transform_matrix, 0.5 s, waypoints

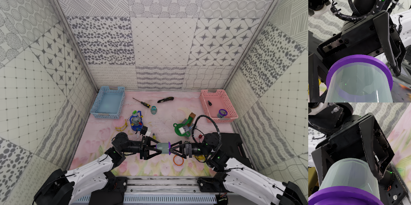R 123 -33 233, 2 100 -6, 48 -6 -87, 89. L 124 31 239, -5 -100 4, -86 7 50, 54. Camera -112 59 886, 63 0 -77, 1 -100 1
right matrix: 0.876 0.482 0.018 0.123 0.016 -0.065 0.998 -0.033 0.482 -0.874 -0.064 0.233; gripper: 0.089
left matrix: 0.503 -0.863 -0.054 0.124 0.005 0.065 -0.998 0.031 0.864 0.502 0.037 0.239; gripper: 0.054

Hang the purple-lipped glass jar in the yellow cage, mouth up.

right matrix: 0.866 0.498 0.037 0.124 -0.005 -0.066 0.998 -0.046 0.499 -0.865 -0.054 0.242; gripper: 0.090
left matrix: 0.506 -0.862 -0.042 0.126 0.003 0.051 -0.999 0.030 0.863 0.505 0.029 0.237; gripper: 0.048
